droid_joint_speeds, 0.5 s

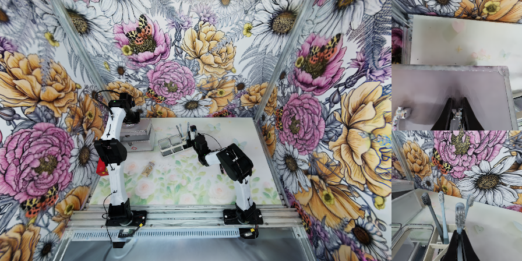R joints 34 116 56 52 9 3, 465 -18 154, 90 42 -14, 42 -91 -3, 7. L joints 4 136 146 -77 0 -1, 531 338 192, 39 3 -92, 8 -100 0, 17. Camera -149 -51 902, 65 -1 -76, -1 -100 0

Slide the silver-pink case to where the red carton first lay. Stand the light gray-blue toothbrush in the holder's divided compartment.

[0.00, 0.00, 0.00, 0.00, 0.00, 0.00, 1.00, 0.00, 0.02, 0.04, -0.02, 0.00, 0.00, 1.00]
